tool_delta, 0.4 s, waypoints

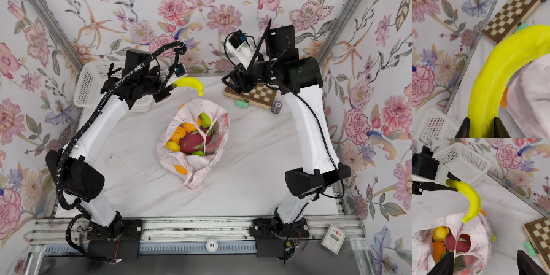R 74 532 485, -62 61 50, 66 5 75, 62. L -125 643 547, 48 63 61, 40 46 -79, 25. Camera 931, -1 89 46, 100 1 0

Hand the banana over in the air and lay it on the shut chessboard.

R493489526505495501499 L533505483508504499496
